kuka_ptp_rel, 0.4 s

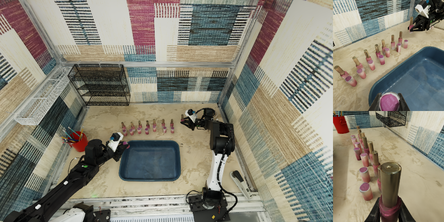R joints -13 122 75 -3 -67 -49, 485 -264 93, 46 83 -30, 88 -48 1, 24. L joints -23 64 33 5 22 14, 303 112 180, 62 -67 -41, -75 -66 -5, 24. Camera -116 -48 911, 65 -10 -75, -14 -99 2

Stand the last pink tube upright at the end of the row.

R: PTP_REL {A1 0.87, A2 11.18, A3 9.76, A4 -11.08, A5 -4.77, A6 -11.70}
R: GRIP(0.0)
L: PTP_REL {A1 0.14, A2 3.73, A3 5.49, A4 -6.85, A5 -7.24, A6 -4.10}
L: GRIP(0.0)
